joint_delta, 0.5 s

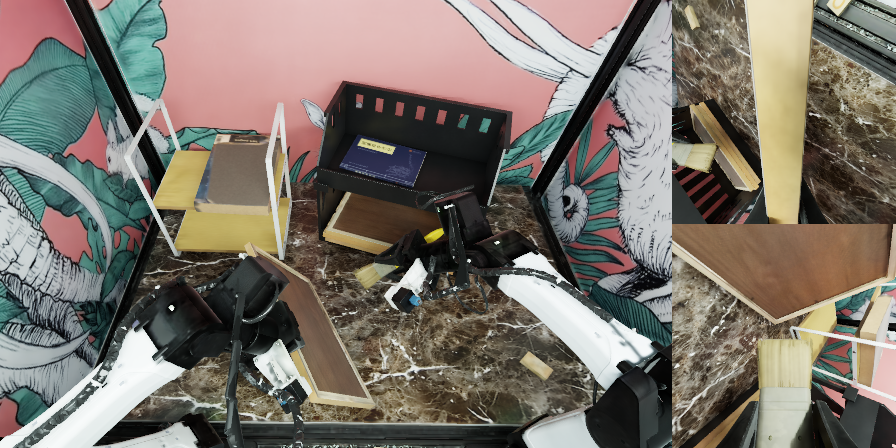R joints 26 85 75 -40 -33 -114, 304 -47 229, 23 73 -64, 35 55 76, 37. L joints -46 59 71 -73 11 105, 138 120 244, 20 -47 -86, -40 76 -51, 14. Camera -120 52 880, 63 0 -77, 1 -100 0

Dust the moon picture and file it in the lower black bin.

R601675682475548557463 L450422381656428416486
